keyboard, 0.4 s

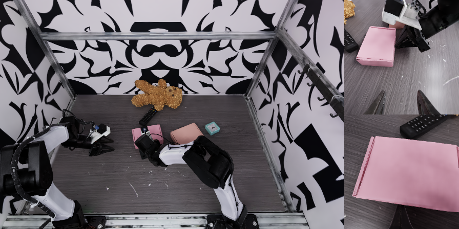R -116 840 473, -27 70 66, 93 1 37, 0. L -272 755 426, 82 55 17, 26 -9 -96, 45. Camera 878, 1 78 63, 100 -1 0

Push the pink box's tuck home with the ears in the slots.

-
